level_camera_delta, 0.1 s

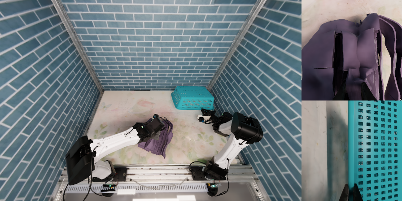R 451 722 500, -45 18 88, 3 -98 22, 8. L 32 676 284, 26 87 43, 93 -10 -35, 23. Camera 799, 1 77 64, 100 -1 0

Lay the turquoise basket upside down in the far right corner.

R501489502505500497492 L497503502501499503477
